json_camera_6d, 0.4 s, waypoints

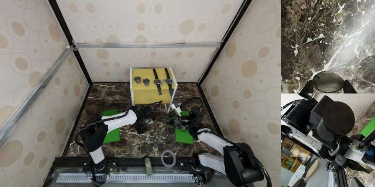R 144 168 702, -100 2 -1, -1 1 100, 58. L 4 263 823, 10 61 78, 49 66 -58, 39. Camera 876, 1 -64 -77
{"right": {"position": [0.144, 0.168, 0.702], "rotation": [-0.020, -1.000, 0.011, -0.010, 0.011, 1.000], "gripper": 0.058}, "left": {"position": [0.004, 0.263, 0.823], "rotation": [0.866, -0.443, 0.232, 0.489, 0.655, -0.575], "gripper": 0.039}}

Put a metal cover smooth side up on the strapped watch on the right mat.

{"right": {"position": [0.125, 0.167, 0.702], "rotation": [-0.006, -0.978, 0.210, -0.007, 0.210, 0.978], "gripper": 0.059}, "left": {"position": [0.016, 0.227, 0.779], "rotation": [0.804, -0.580, -0.129, 0.360, 0.647, -0.672], "gripper": 0.036}}
